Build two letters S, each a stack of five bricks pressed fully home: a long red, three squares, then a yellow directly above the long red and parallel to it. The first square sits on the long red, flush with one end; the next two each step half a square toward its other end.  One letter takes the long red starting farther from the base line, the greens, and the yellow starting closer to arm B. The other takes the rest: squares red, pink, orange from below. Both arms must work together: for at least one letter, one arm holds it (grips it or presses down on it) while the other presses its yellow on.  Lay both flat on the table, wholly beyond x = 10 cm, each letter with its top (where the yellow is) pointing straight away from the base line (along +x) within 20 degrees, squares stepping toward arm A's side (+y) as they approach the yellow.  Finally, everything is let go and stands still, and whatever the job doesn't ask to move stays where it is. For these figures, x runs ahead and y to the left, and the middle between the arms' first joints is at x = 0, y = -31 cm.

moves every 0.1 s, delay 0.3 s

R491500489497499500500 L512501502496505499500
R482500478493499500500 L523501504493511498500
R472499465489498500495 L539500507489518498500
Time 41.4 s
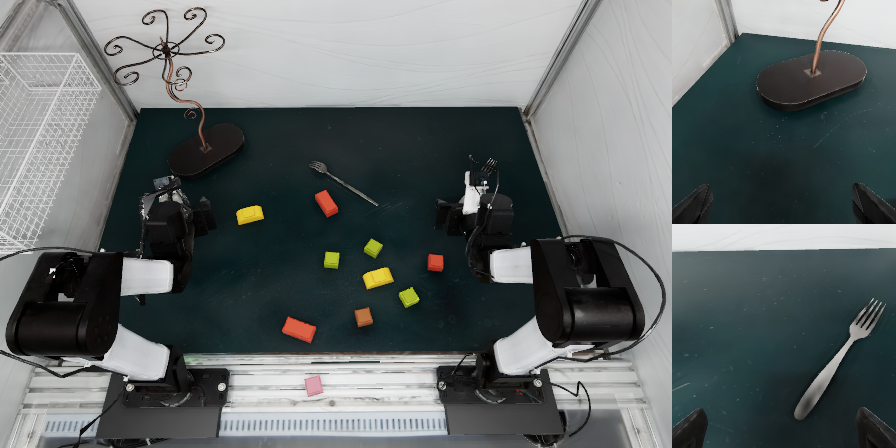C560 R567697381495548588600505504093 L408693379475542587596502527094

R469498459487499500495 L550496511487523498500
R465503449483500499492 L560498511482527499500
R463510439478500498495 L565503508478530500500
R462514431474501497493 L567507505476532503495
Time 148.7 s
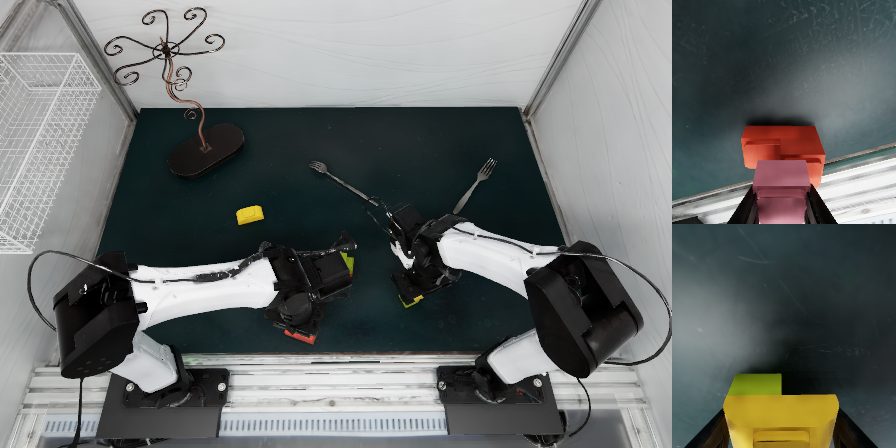C560 R540709329501600499592500540063 L478701310499600499594501467031

L501502500
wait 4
R502493506 L500502500
R504487513500501500490 L501503500
R508474526500502500490 L501507500
R511461538 L501512500
R509455542502500501490 L501509500
R509457536502499500490 L501508500
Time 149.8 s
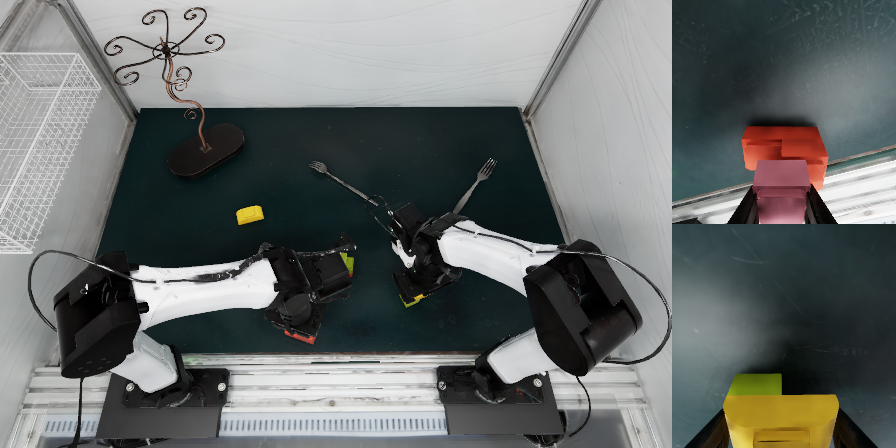C560 R542706332501600497593500537063 L478702310498600499594501467031

R509468521 L501504500
R508475513498497499490 L501499500
R506482507498497499490
R504486505
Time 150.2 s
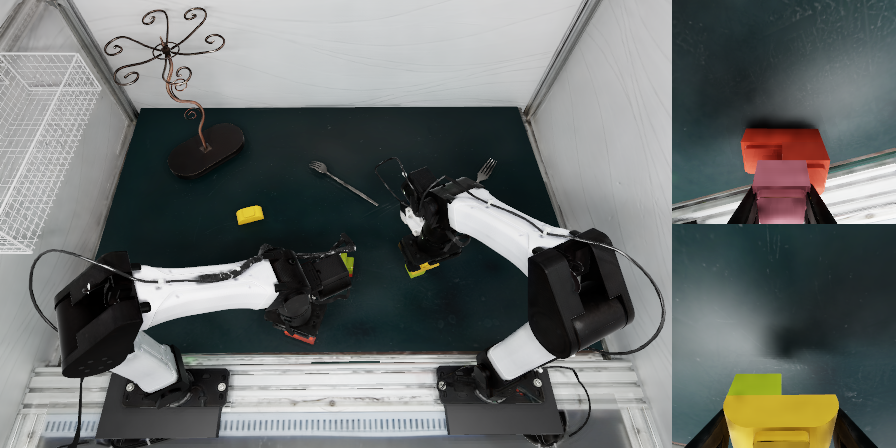C560 R544697344500600500594500534063 L478702310498600499594501467030

R501488503
R500489504
R500489506502498501490
R499489506503498501490
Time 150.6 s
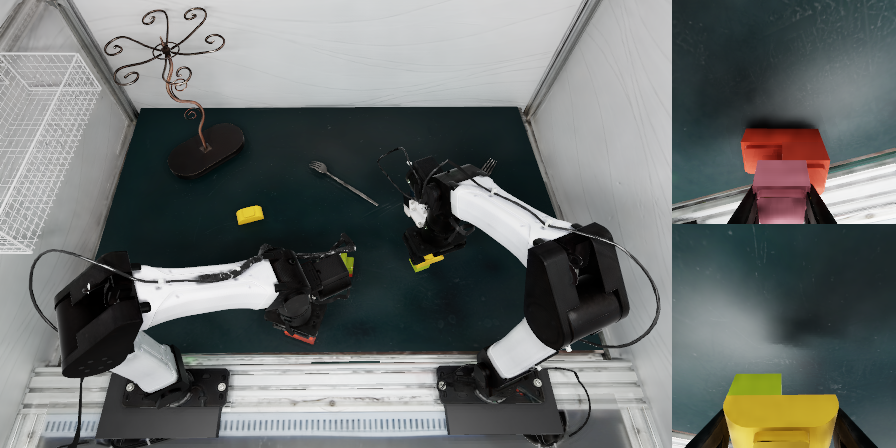C560 R545695344501600497594500534063 L478702310498600499594501467030

R499490506503499501490
R499493504
R500495502
R500496501
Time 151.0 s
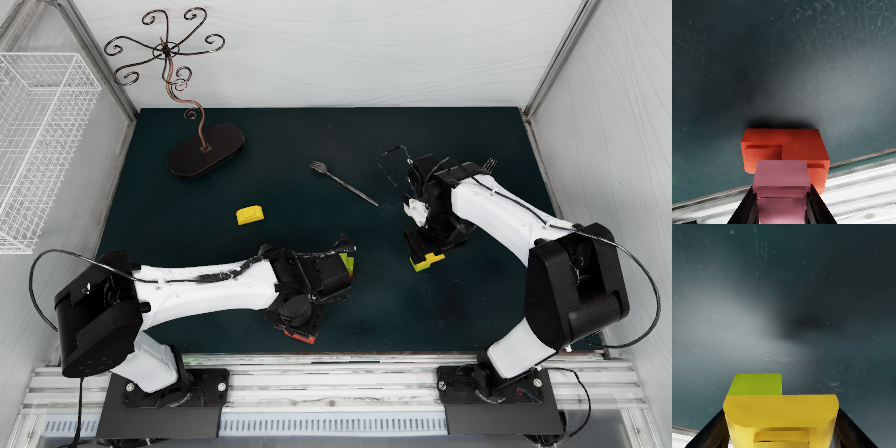C560 R545694345501600497593500536063 L478702310498600499594501467030

R500497501
R500497501
R500497501
R500498501
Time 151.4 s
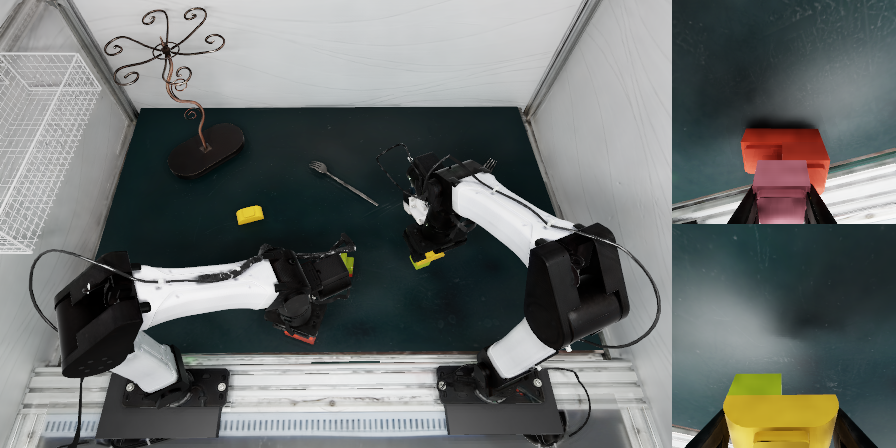C560 R545693345501600498593500536063 L478702310498600499594501467031

hold
hold
hold
hold
L501489500
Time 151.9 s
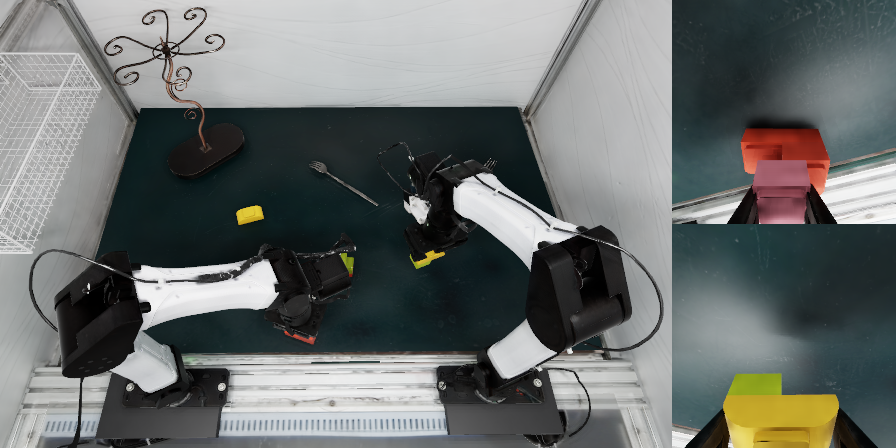C560 R545692345500600499593500536063 L478702310498600499594501467031

L501478500
L500466511500496500490
L499456521500491499490
L493462539500481499490
L485473552499473500490
L480484558498469502490
L482489559498468502490
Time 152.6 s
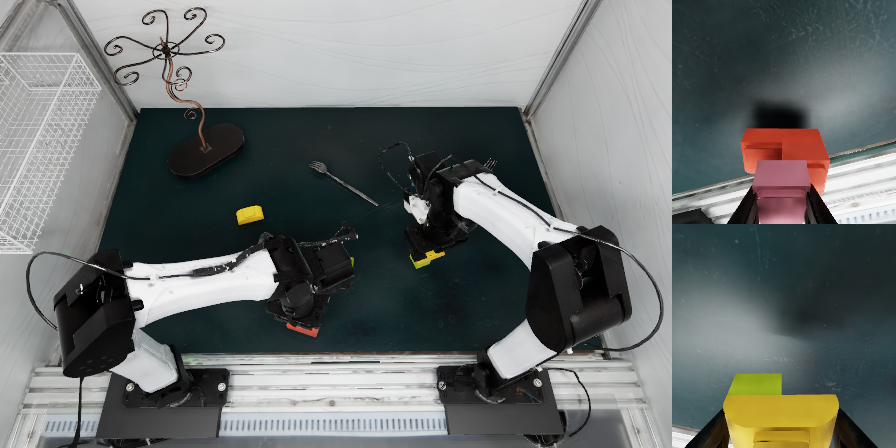C560 R545692345500600499593500536063 L480693316501600500596499474031

L486490554499471501490
L488490551500473500490
L491502535500480500490
L494515521500486500490
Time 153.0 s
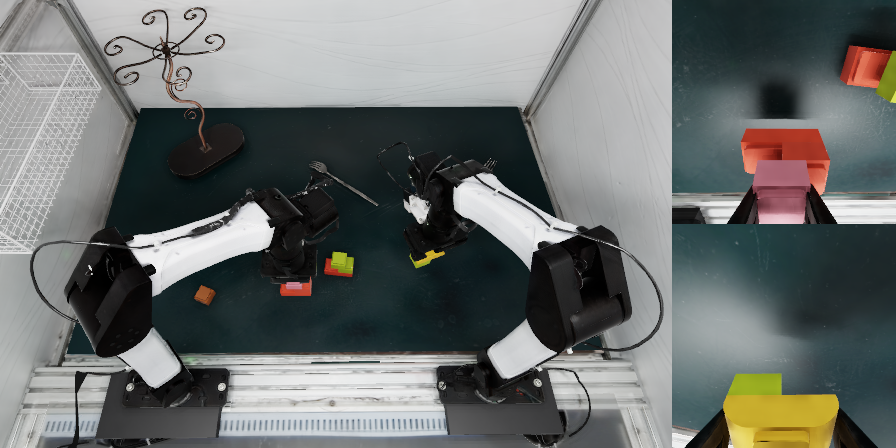C560 R545692345500600499593500536063 L474692336499600498600501508031

L497521509500493500490
L499522505501496499490
L501517504
L502512505502499498490
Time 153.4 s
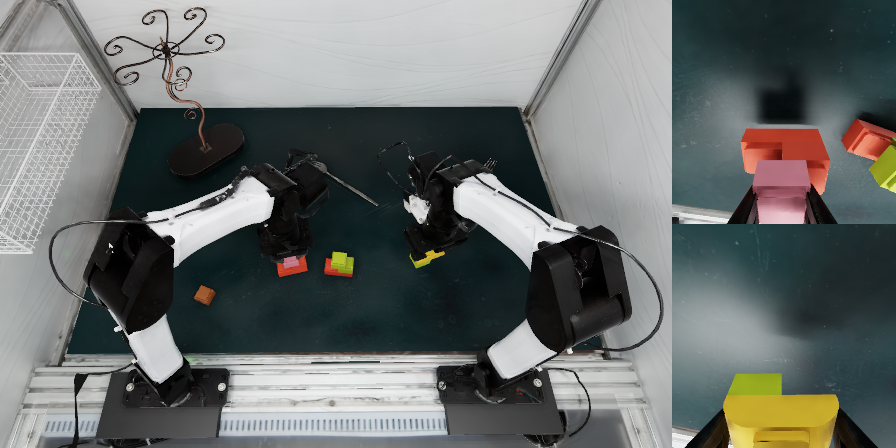C560 R545692345500600499593500536063 L472696344498600497597503525031

L503505506
L502501506
L501500505
L501500505
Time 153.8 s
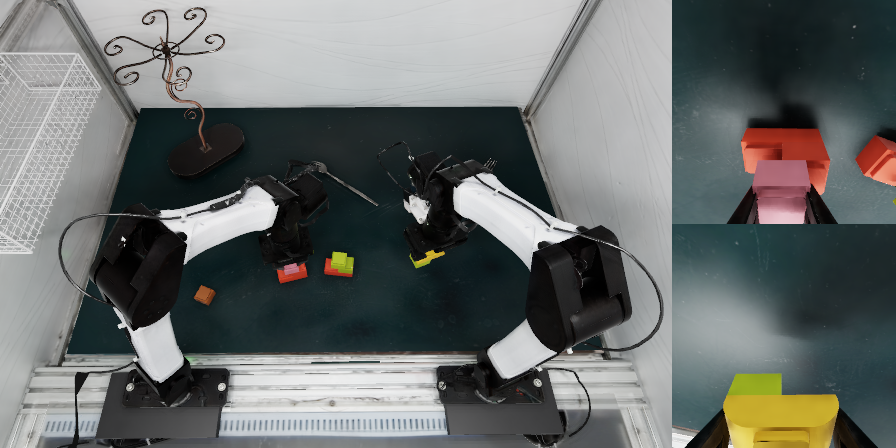C560 R545692345500600499593500536063 L471702344498600497597503526031

L501501505
L501500505
L501500505
L501500504
L502500504
L501500504
L501500504
